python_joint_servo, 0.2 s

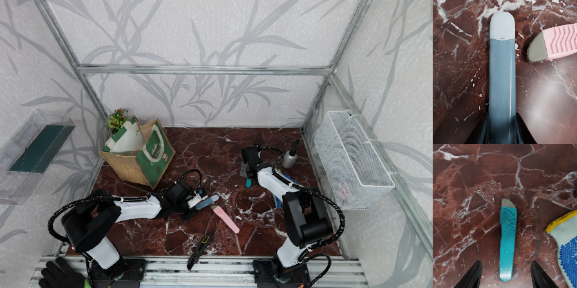R joints 18 96 59 -21 16 25, 400 -224 96, 57 -11 -81, -20 -98 -1, 55. L joints -45 97 41 -4 6 12, 242 36 16, 27 -44 -86, -85 -52 0, 28. Camera -120 -62 929, 63 0 -78, 1 -100 0
right.servo_j([0.321, 1.667, 1.034, -0.374, 0.287, 0.438])
right.gripper.move(0.055)
left.servo_j([-0.778, 1.687, 0.718, -0.062, 0.111, 0.210])
left.gripper.move(0.028)

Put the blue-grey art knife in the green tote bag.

right.servo_j([0.307, 1.795, 1.063, -0.388, 0.262, 0.489])
right.gripper.move(0.053)
left.gripper.move(0.019)
